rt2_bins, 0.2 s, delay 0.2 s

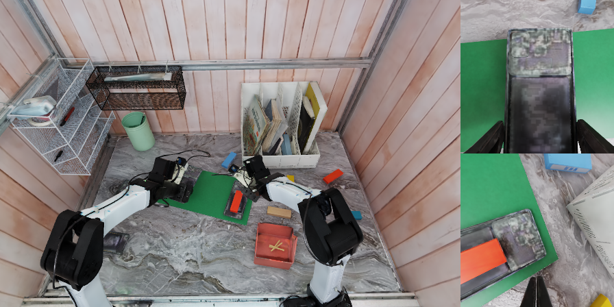R 422 -164 60, 53 10 -84, 67 -66 34, 0. L 430 107 78, 50 -25 -83, -45 -89 0, 75. Camera -77 -55 889, 63 -4 -78, -9 -100 -2

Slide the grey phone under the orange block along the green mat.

0 140 119 122 124 128 143 255 128 128 128 128 128 128 92
